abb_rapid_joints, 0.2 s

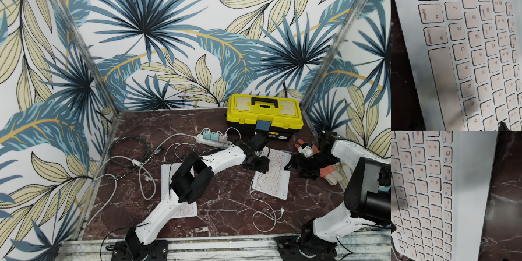R joints -21 93 58 -55 -24 1, 274 -336 64, 13 38 -92, -35 -85 -40, 63. L joints -55 143 120 -34 13 -29, 318 -213 28, 9 -55 -83, -52 -73 43, 63. Camera -91 76 832, 63 1 -78, -2 -100 -3
T_ROB_R: MoveAbsJ [-20.9,93.0,57.8,-55.0,-24.1,0.7], vmax, fine, tool0;
T_ROB_R: g_MoveTo 63.3;
T_ROB_L: MoveAbsJ [-54.6,143.3,120.1,-34.2,13.5,-28.9], vmax, fine, tool0;
T_ROB_L: g_MoveTo 63.4;

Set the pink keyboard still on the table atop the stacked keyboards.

T_ROB_R: MoveAbsJ [-21.3,94.5,60.1,-54.5,-26.2,0.2], vmax, fine, tool0;
T_ROB_R: g_MoveTo 63.9;
T_ROB_L: MoveAbsJ [-54.3,140.3,118.5,-30.5,13.1,-29.2], vmax, fine, tool0;
T_ROB_L: g_MoveTo 64.4;
